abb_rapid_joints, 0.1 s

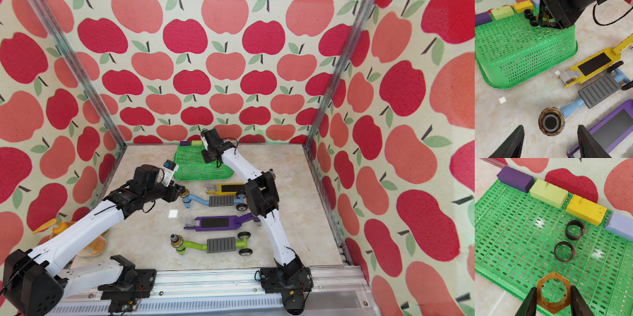R joints 32 135 125 -38 0 0, 523 27 138, 57 35 -75, 52 -86 -1, 30. L joints -27 66 51 -26 3 -2, 303 135 192, 64 -40 -66, -48 -87 7, 53. Camera -142 -90 879, 66 -3 -75, -2 -100 2
T_ROB_R: MoveAbsJ [32.4,135.1,125.5,-38.4,0.4,0.4], vmax, fine, tool0;
T_ROB_R: g_MoveTo 29.6;
T_ROB_L: MoveAbsJ [-27.1,65.9,51.1,-26.5,3.4,-1.5], vmax, fine, tool0;
T_ROB_L: g_MoveTo 53.0;

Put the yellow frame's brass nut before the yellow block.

T_ROB_R: MoveAbsJ [32.7,136.4,122.4,-33.9,0.0,-0.8], vmax, fine, tool0;
T_ROB_R: g_MoveTo 18.5;
T_ROB_L: MoveAbsJ [-27.0,64.3,51.1,-24.9,3.5,-1.3], vmax, fine, tool0;
T_ROB_L: g_MoveTo 53.7;
